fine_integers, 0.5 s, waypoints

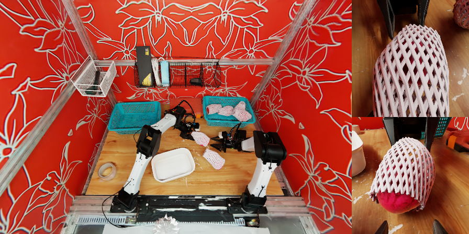R 361 -179 36, 26 94 -21, 96 -26 -1, 46. L 396 -56 56, -22 -74 -63, -95 31 -3, 56. Camera -126 57 875, 64 1 -77, 1 -100 -1
36102,-17921,3600,-15828,-11948,-12634,4581,39598,-5554,5638,13644,-19180,6846,5632

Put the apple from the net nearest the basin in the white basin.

36137,-17926,3681,-15871,-11964,-12698,4470,40203,-6149,8638,15562,-21497,5389,5066
